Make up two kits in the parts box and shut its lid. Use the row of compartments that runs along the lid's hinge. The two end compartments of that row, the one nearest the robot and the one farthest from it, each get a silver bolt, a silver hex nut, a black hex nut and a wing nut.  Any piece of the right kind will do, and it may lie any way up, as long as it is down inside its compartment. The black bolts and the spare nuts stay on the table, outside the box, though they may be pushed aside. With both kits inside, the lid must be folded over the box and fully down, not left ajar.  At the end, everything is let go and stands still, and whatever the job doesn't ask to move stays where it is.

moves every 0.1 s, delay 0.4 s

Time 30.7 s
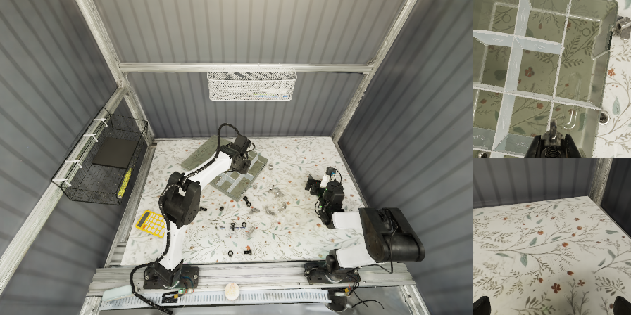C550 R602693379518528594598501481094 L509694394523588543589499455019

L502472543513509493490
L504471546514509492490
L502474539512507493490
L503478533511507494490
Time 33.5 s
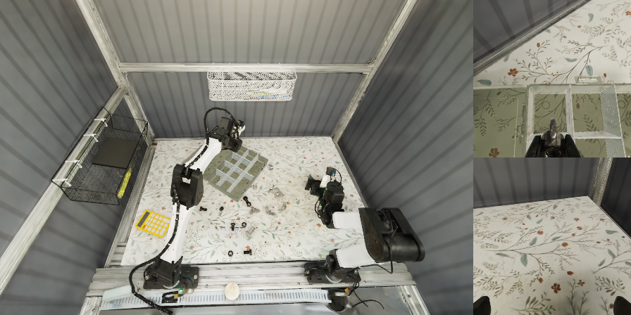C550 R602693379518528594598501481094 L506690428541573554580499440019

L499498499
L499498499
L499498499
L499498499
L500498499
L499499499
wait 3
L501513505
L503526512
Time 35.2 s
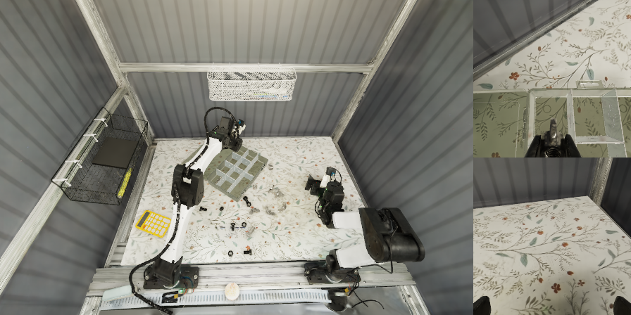C550 R602693379518528594598501481094 L507692431541572555580500440019

L508526510
L506519506
L505514506
L505516505
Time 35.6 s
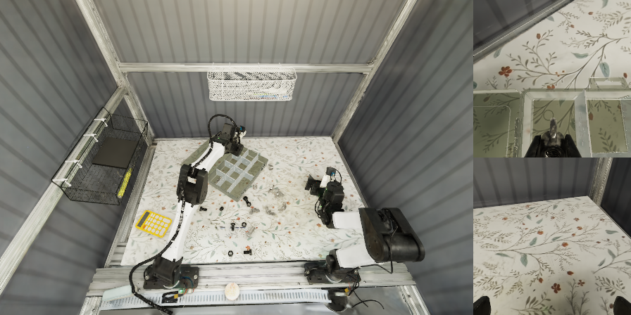C550 R602693379518528594598501481094 L508705434540574554580499441019

L505518504
L504519502499500500514
L503515500499500500509
L503506499500500500507
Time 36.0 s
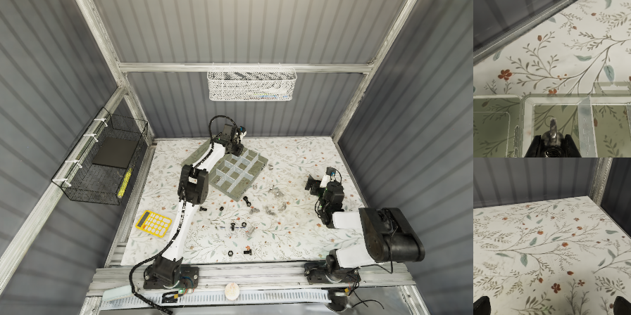C550 R602693379518528594598501481094 L508705435540573555581500441019

L502500499
L501501498
L500502497
L496494494
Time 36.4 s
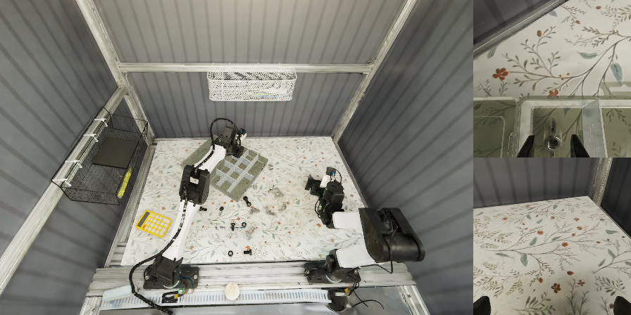C550 R602693379518528594598501481094 L509710436540573555581500441028

L494485491
L491471487
L488453485
L488445478499500500500
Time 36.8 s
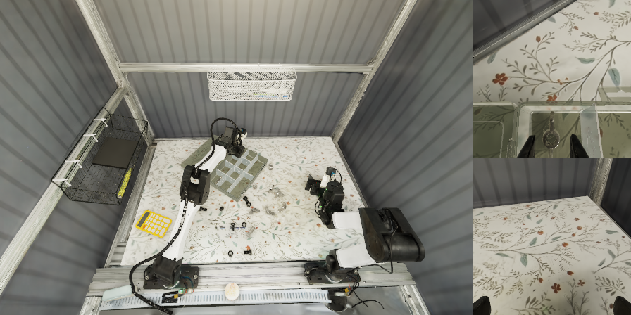C550 R602693379518528594598501481094 L509709436541573556580500441027

L489441473
L493454462498501502500
L496469454496501503500
L500481449494501504500
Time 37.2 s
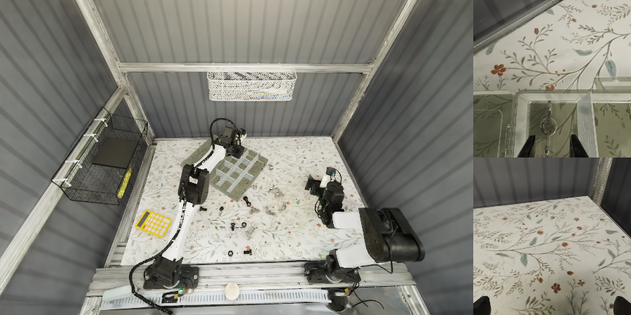C550 R602693379518528594598501481094 L508705432540574554581499441027

L502488462495501503500
L501489464496501503500
L498489462496500504500
L497489453495500505500
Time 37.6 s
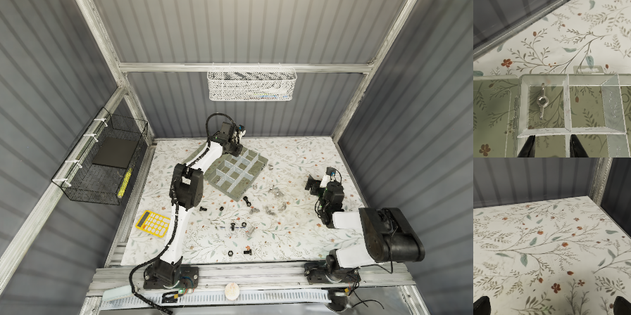C550 R602693379518528594598501481094 L507695421539576552580500440027

L498484465498499503500
L501483464498500502500
L499487461496499503500
L498491454495499504500
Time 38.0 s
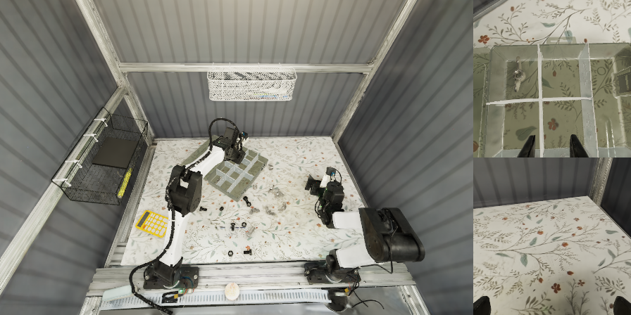C550 R602693379518528594598501481094 L508697409536581547579499439027

L498491464496499503500
L498491462496499504500
L497492460495499504500
L496495451493499505500
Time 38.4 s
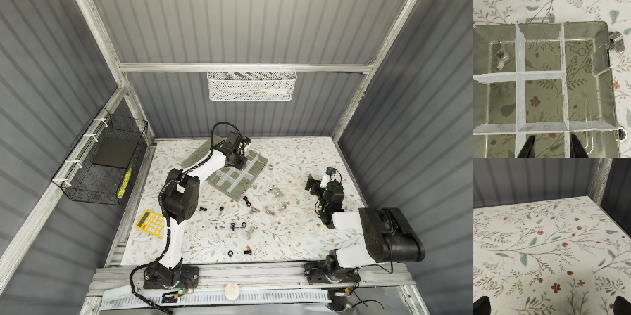C550 R602693379518528594598501481094 L510695398535583544579500438027

L495494460495499504500
L496494460495499505500
L494495458494499505500
L494497451493499506500
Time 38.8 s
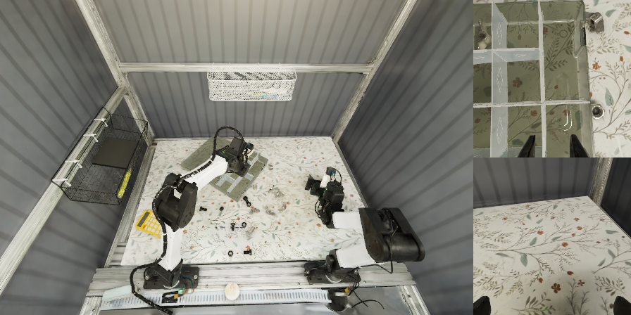C550 R602693379518528594598501481094 L512694387533585541578500437027

L493497460494499505500
L493498460494499505500
L492501458494498506500
L492504450492498507500
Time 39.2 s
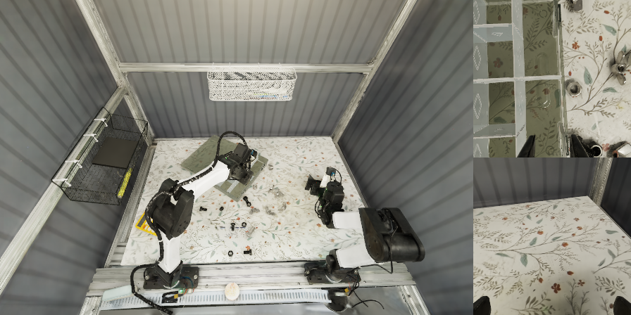C550 R602693379518528594598501481094 L514693376531587538577500437027

L492502460494499506500
L492502461494498506500
L490506459494498506500
L490509452493498508500
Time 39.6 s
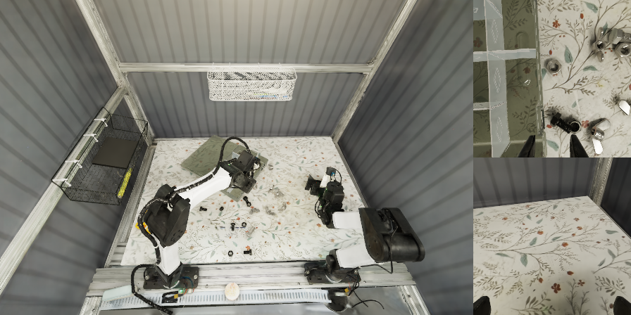C550 R602693379518528594598501481094 L516693364528590534577500436027

L490507461494499507500
L490507463494498506500
L489510462494497507500
L488514455493497508500
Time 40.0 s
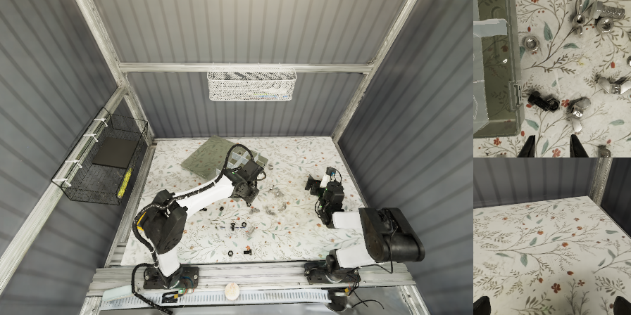C550 R602693379518528594598501481094 L518695352526592530576500435027

L490510463494498507500
L488511464494498507500
L487512465495497507500
L487514463495497507500
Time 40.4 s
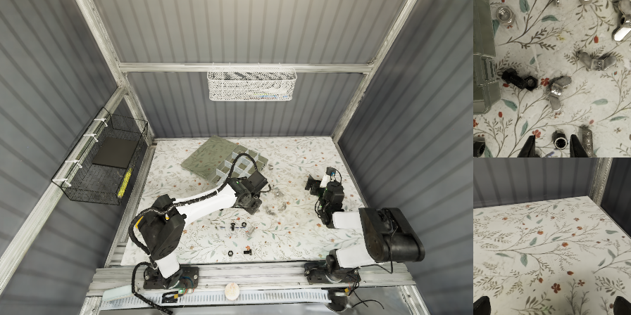C550 R602693379518528594598501481094 L519698341523594526575499434027

L488512467495498506500
L488513479497498506500
L488514487498497505500
L489515491499497504500
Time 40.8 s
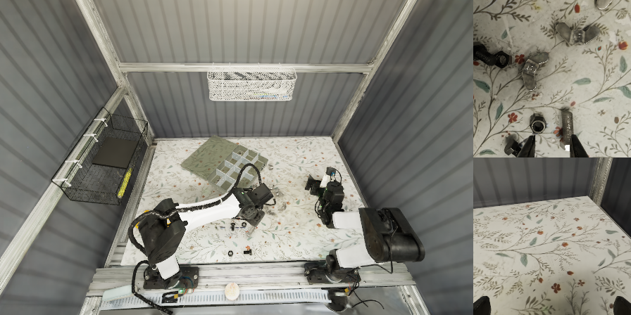C550 R602693379518528594598501481094 L520702330520596521575499434027

L490515492499498504500
L491514493499499504500
L491513495499499505500
L490514496499499505500
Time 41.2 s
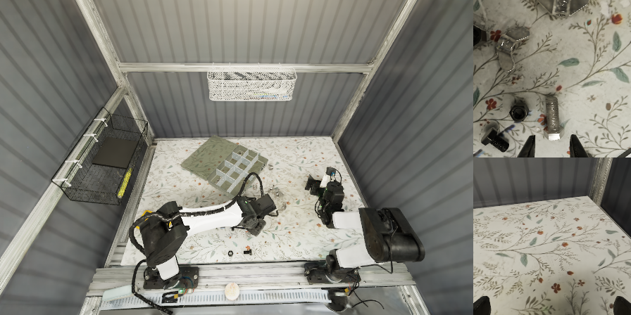C550 R602693379518528594598501481094 L520706325518596519576499435027

L489516497498499506500
L488518497498499506500
L488517497498499506500
L488514497498499506500
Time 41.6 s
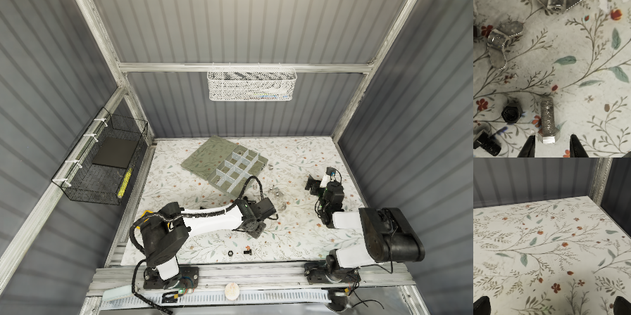C550 R602693379518528594598501481094 L521707324520596520576498435027

L488511497498500506500
L488510497498500506500
L487509497498500506500
L487509497498499506500
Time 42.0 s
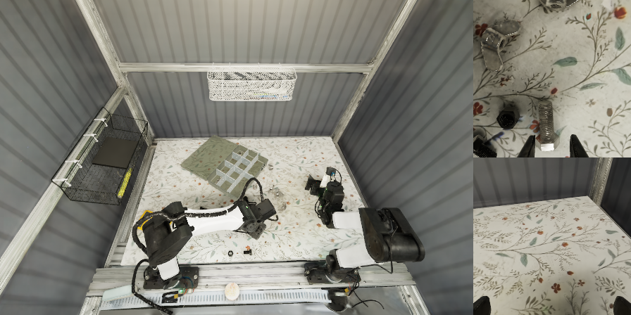C550 R602693379518528594598501481094 L521710324519596519576498435027

L487509497498499506500
L487508496498500506500
L488506497499500505500
L491503498499500504500
L495501499
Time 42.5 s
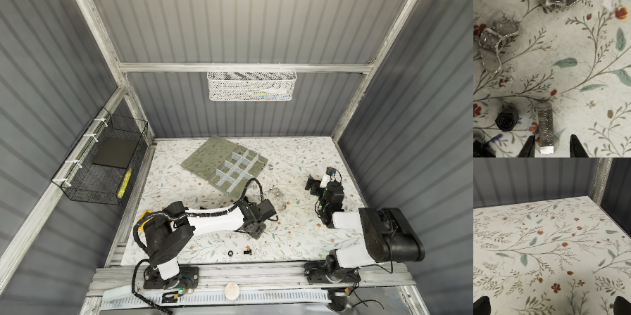C550 R602693379518528594598501481094 L521711324519596519576498435027

hold
hold
hold
L502499501
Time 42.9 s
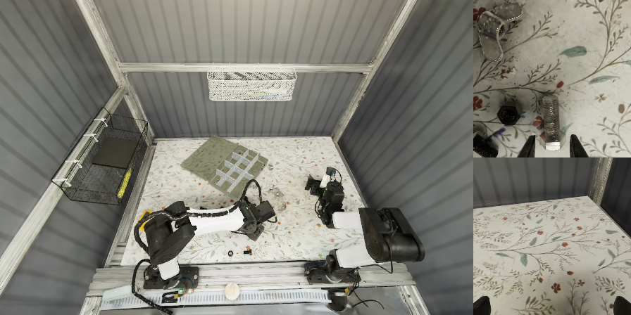C550 R602693379518528594598501481094 L518713323515597518576500435027

L502499501
L502499501
L502499501
L502499501
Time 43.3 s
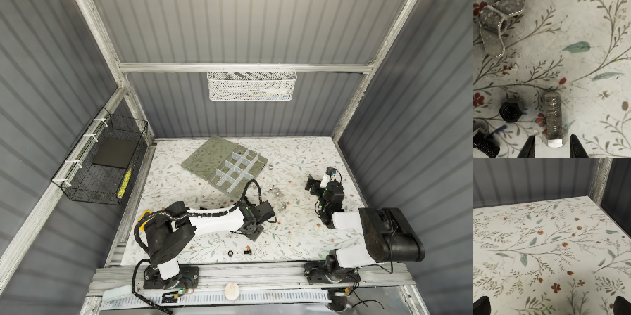C550 R602693379518528594598501481094 L518713323514597518576501435027

L502499501
L502499501
L504509503
L506519505
L507526505
L505527505
L502518504
L502509503
L502502503501500497500
L500502502
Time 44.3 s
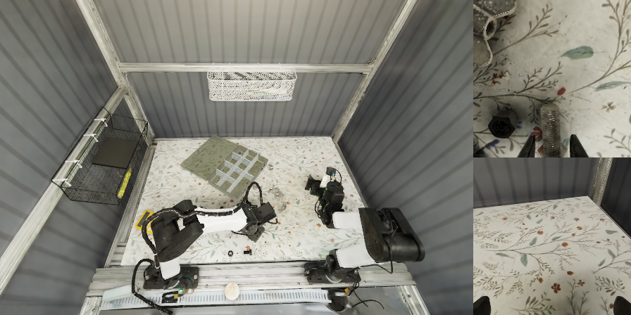C550 R602693379518528594598501481094 L519719324513598517576501435027

L499502501
L498502500
hold
hold
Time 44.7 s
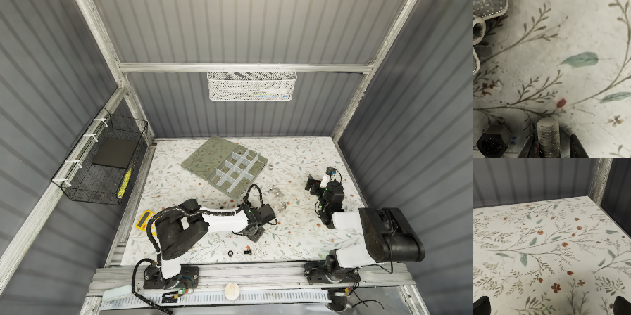C550 R602693379518528594598501481094 L520721324514597518576501435027

L500499500500500499473
L500499500500500499473
L498500499500500500486
L499500499500500500486
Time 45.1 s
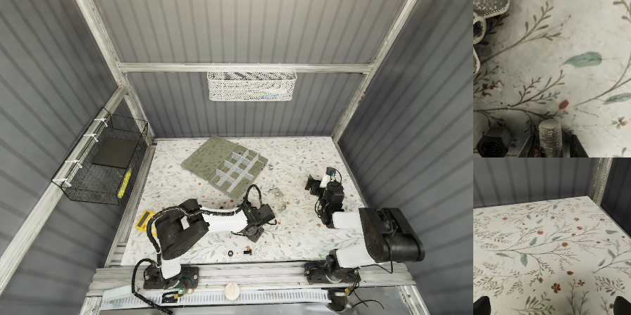C550 R602693379518528594598501481094 L520722324514597518576501435027

L498500499500500501486
L497489498
L496477497
L494455495
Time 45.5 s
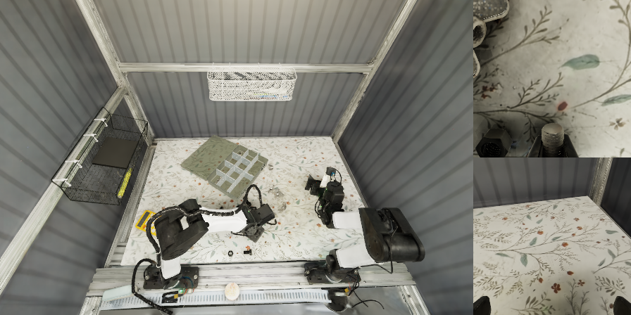C550 R602693379518528594598501481094 L520721325515597518576500435015

L496433494
L499419505503499497490
L497417514504499497490
L492442526504498499490
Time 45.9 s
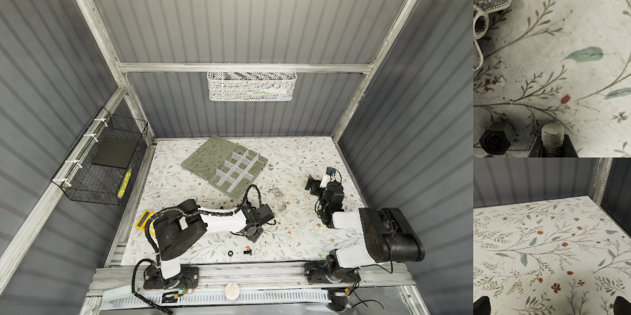C550 R602693379518528594598501481094 L517719323512598517576502435015

L487464535504498501490
L487479540505499501490
L494485529505501501490
L501485532506502499490
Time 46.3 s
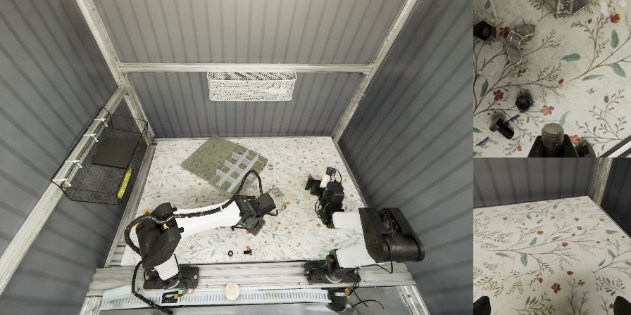C550 R602693379518528594598501481094 L518696328518596521577499436015

L503487537507502498490
L503487546508501497490
L504488540507500497490
L509485541509501496490
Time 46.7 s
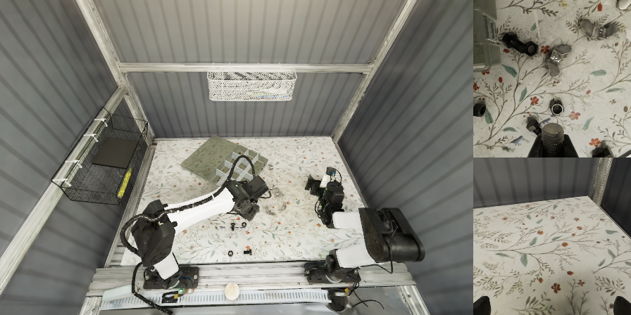C550 R602693379518528594598501481094 L513693337516596524579502439015

L510484544509501495490
L509483552510501494490
L508484544509500495490
L509484543510501494490
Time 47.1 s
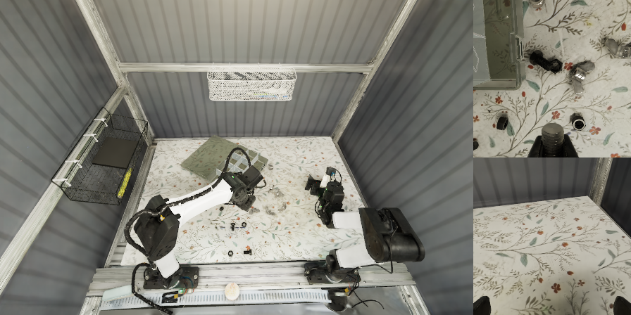C550 R602693379518528594598501481094 L510693348515595527580504440015

L510484544510502494490
L511482551511501494490
L510483545509500494490
L511482545510501494490
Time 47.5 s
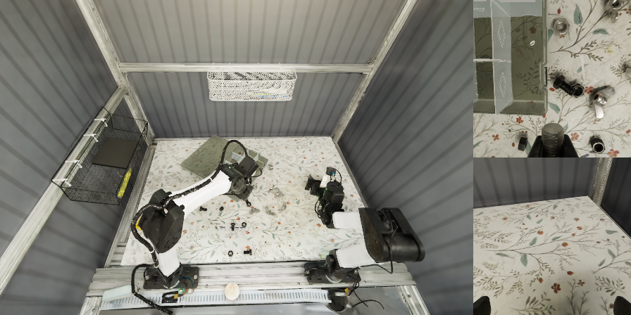C550 R602693379518528594598501481094 L508692360515594532581506442015

L510482545510501494490
L510481553511501493490
L510482544510501493490
L510482545510501493490
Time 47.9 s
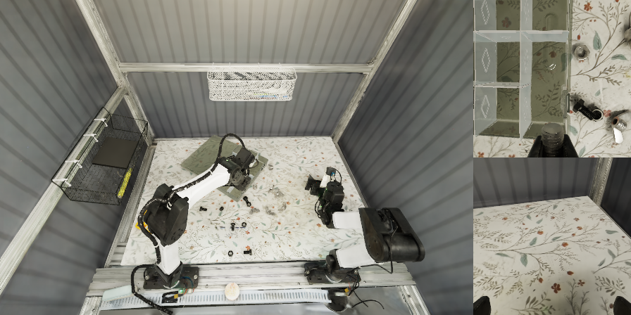C550 R602693379518528594598501481094 L507691371516592537582508443015

L510481546510501494490
L510479555512501493490
L509481546511501494490
L508481545511501494490
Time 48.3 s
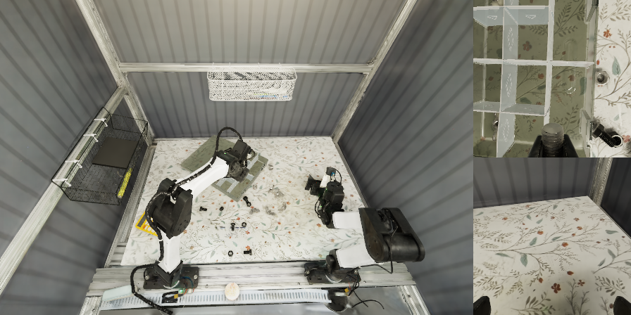C550 R602693379518528594598501481094 L505691382517590541583510445015

L510480547511501494490
L510478555512501493490
L509480545511501493490
L507480544510501494490
